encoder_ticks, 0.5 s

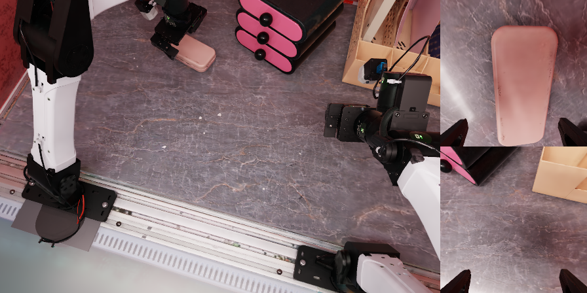R joints 13 62 40 -27 -1 0, 295 -237 124, 64 15 -76, 23 -97 0, 85. L joints -18 124 103 -62 -6 -91, 430 180 66, 16 5 -99, 94 -30 14, 89. Camera -89 -65 704, 39 11 -92, 27 -96 0
2194,2749,2498,1744,2034,2044,85,1846,3455,3225,1344,1982,1014,89

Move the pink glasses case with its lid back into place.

2194,2749,2498,1744,2034,2044,84,1841,3384,3179,1388,1968,1014,90
